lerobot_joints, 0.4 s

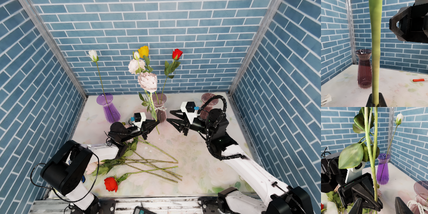R joints 20 68 45 23 -46 -1, 302 -70 333, 41 91 -1, 91 -41 1, 38. L joints -29 100 40 70 41 -6, 330 -5 247, 33 -94 14, -94 -33 -2, 4. Camera -60 -25 846, 63 0 -78, -2 -100 -2
{"right_j1.pos": 19.7, "right_j2.pos": 68.4, "right_j3.pos": 45.4, "right_j4.pos": 22.6, "right_j5.pos": -46.3, "right_j6.pos": -0.6, "right_grip.pos": 41, "left_j1.pos": -28.7, "left_j2.pos": 100.0, "left_j3.pos": 40.4, "left_j4.pos": 70.3, "left_j5.pos": 41.0, "left_j6.pos": -6.1, "left_grip.pos": 4}

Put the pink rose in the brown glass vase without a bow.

{"right_j1.pos": 26.7, "right_j2.pos": 73.8, "right_j3.pos": 52.1, "right_j4.pos": 18.8, "right_j5.pos": -38.8, "right_j6.pos": -4.5, "right_grip.pos": 41, "left_j1.pos": -28.7, "left_j2.pos": 100.0, "left_j3.pos": 40.4, "left_j4.pos": 70.2, "left_j5.pos": 40.9, "left_j6.pos": -6.3, "left_grip.pos": 0}
